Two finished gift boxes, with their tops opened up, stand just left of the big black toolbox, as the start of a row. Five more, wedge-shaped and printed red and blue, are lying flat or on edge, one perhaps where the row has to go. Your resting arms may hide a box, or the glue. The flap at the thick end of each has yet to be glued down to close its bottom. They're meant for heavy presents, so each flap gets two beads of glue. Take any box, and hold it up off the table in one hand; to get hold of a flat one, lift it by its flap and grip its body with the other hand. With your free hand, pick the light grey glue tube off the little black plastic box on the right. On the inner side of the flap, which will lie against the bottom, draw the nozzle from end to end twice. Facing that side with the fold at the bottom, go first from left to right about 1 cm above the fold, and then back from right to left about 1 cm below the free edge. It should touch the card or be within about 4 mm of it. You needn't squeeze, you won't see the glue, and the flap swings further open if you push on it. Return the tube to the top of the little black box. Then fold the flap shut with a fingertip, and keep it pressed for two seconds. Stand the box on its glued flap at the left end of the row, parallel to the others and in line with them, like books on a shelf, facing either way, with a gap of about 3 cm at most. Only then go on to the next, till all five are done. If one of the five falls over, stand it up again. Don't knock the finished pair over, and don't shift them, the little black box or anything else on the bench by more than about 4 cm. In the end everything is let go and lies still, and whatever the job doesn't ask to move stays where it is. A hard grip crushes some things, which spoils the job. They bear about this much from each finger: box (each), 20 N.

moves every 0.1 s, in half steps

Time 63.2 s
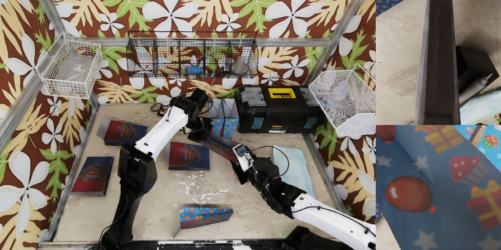C551 R549680356469544584586475545052 L525677374550587501543474586023

R498498500
hold
hold
hold
hold
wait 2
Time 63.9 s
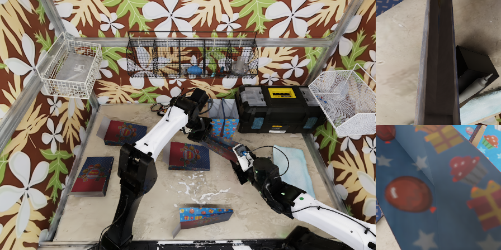C551 R549680356469544584586475545052 L525677374550587501543474586023

hold
hold
hold
hold
hold
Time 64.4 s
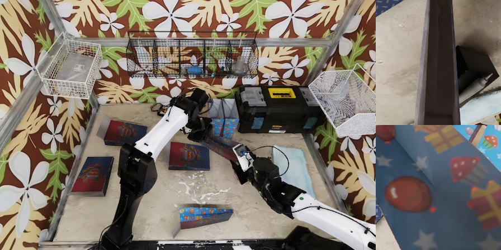C551 R549680356469544584586475545052 L525677374550587501543474586023

hold
hold
hold
hold
hold
